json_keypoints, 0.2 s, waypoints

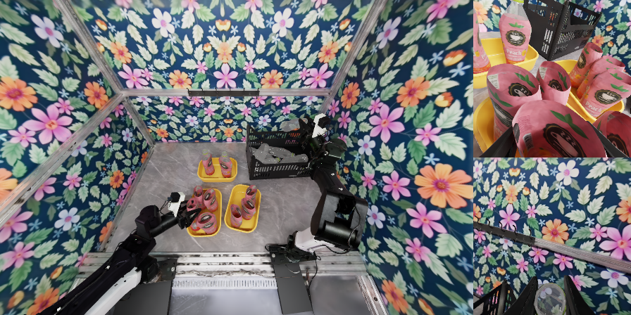R 437 -398 409, 90 27 33, 21 -96 19, 27. L 211 114 149, 53 -79 -30, -75 -61 27, 62. Camera -56 -50 803, 63 -7 -78, -11 -99 0
{"right": {"points": [328.3, -430.5, 369.4, 431.8, -375.7, 404.8, 441.9, -420.9, 413.8]}, "left": {"points": [146.8, 208.7, 185.3, 179.8, 88.8, 160.4, 241.4, 138.6, 137.9]}}

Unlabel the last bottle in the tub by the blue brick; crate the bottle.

{"right": {"points": [330.5, -438.5, 357.8, 438.7, -404.7, 398.4, 441.6, -424.2, 401.9]}, "left": {"points": [147.3, 208.7, 185.1, 188.5, 91.1, 164.7, 245.9, 140.4, 145.7]}}
